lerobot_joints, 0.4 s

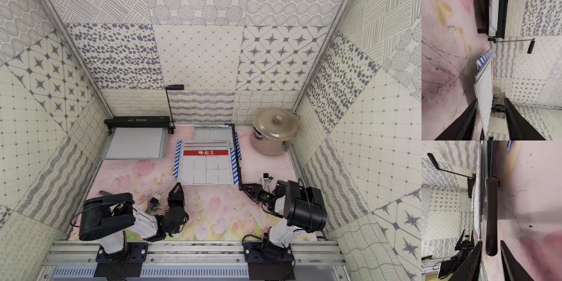R joints -19 94 12 37 -69 37, 266 -230 49, 55 79 -27, -1 -31 -95, 32. L joints -71 98 19 60 -70 -107, 240 86 98, 99 -1 -15, 15 -2 99, 45. Camera -121 -52 888, 64 -1 -77, 0 -100 1
{"right_j1.pos": -19.3, "right_j2.pos": 93.8, "right_j3.pos": 12.0, "right_j4.pos": 37.1, "right_j5.pos": -68.6, "right_j6.pos": 37.2, "right_grip.pos": 34, "left_j1.pos": -71.4, "left_j2.pos": 98.1, "left_j3.pos": 18.6, "left_j4.pos": 59.8, "left_j5.pos": -69.7, "left_j6.pos": -106.7, "left_grip.pos": 49}

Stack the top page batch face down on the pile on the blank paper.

{"right_j1.pos": -19.3, "right_j2.pos": 93.8, "right_j3.pos": 12.0, "right_j4.pos": 37.1, "right_j5.pos": -68.6, "right_j6.pos": 37.2, "right_grip.pos": 34, "left_j1.pos": -76.5, "left_j2.pos": 111.9, "left_j3.pos": 29.8, "left_j4.pos": 62.8, "left_j5.pos": -76.0, "left_j6.pos": -107.8, "left_grip.pos": 50}
